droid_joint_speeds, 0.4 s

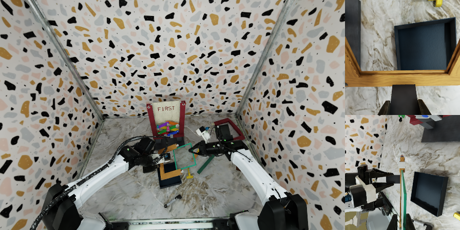R joints 9 81 64 -39 -53 18, 301 -117 226, 20 84 -50, 25 -54 -80, 9. L joints -37 89 69 -47 7 46, 274 72 142, 23 -34 -91, -97 -14 -19, 30. Camera -43 -27 865, 68 0 -73, -2 -100 -2

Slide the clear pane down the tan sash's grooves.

[-0.01, 0.00, -0.01, 0.02, -0.02, 0.01, 0.70, -0.01, 0.00, 0.00, -0.01, -0.01, -0.01, 0.81]
